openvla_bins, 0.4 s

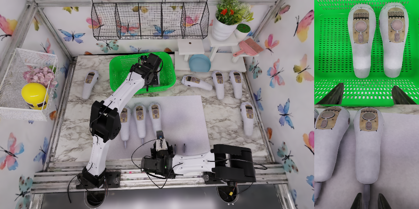R 14 185 853, -12 -47 87, 99 -13 6, 20. L -60 -132 913, -9 -6 99, 99 -10 8, 69. Camera 894, 2 -44 -90

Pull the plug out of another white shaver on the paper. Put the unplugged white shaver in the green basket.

128 128 128 128 128 128 55 139 158 112 116 130 128 187
